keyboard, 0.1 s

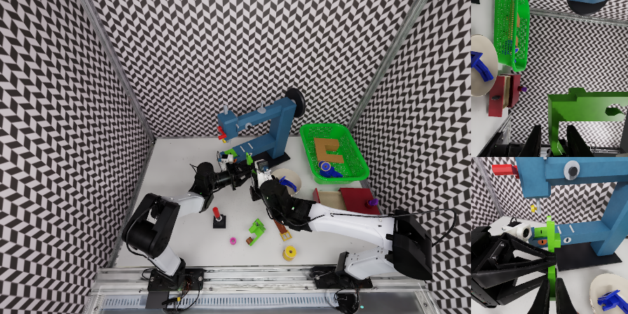R 66 638 424, -32 30 90, 94 -1 33, 8. L 48 650 456, 94 -2 34, -6 -99 10, 25. Camera 884, -1 78 63, 100 2 0

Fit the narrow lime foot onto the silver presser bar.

R> x8 L> a5 s3
